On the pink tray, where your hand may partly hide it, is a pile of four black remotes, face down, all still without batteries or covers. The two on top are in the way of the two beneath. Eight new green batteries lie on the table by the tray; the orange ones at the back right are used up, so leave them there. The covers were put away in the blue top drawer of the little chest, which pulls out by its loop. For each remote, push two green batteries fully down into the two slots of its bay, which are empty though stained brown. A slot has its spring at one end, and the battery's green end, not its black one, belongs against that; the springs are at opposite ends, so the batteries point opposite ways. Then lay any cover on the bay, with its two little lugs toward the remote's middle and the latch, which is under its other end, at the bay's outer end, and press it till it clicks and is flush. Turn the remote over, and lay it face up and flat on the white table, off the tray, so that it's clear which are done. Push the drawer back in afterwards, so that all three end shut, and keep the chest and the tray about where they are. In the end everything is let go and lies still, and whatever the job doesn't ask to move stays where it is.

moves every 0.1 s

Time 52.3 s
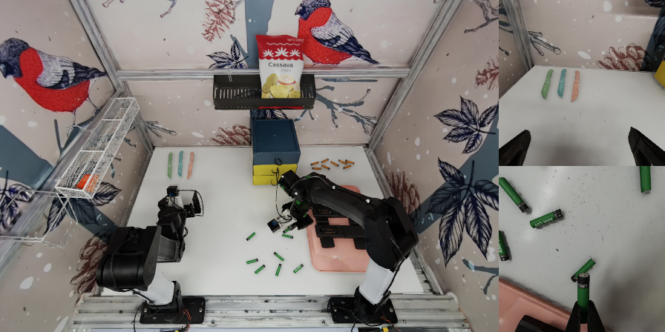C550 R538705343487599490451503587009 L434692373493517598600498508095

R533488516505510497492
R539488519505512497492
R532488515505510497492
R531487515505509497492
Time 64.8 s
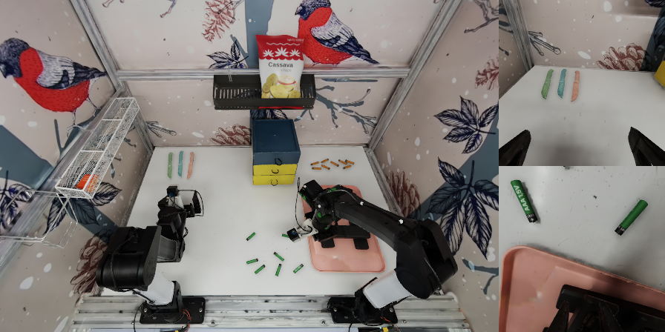C550 R557705334499600498464501593030 L434692373493517598600498508095

R473499460499490504500
R479498470500493504500
R482501471499494505500
R481505469499493504500
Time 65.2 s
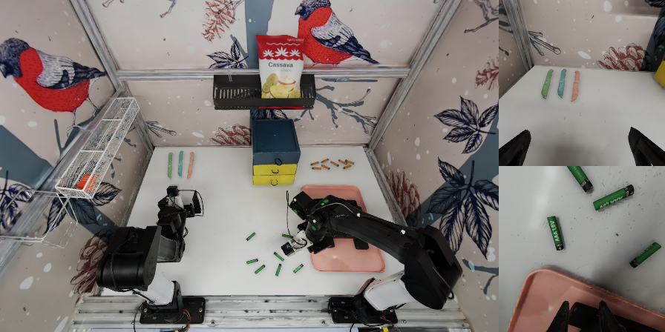C550 R550705324498600498454501589030 L434692373493517598600498508095

R478508465499491505500
R481505474499493505500
R485508482500496505500
R487511487500496505500
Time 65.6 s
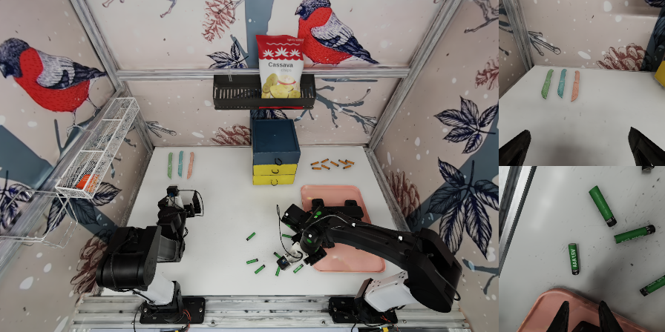C550 R546708317498600496447502585030 L434692373493517598600498508095

R488514485500495505500
R489513487500496505500
R489511489500496505500
R490509491500497505500
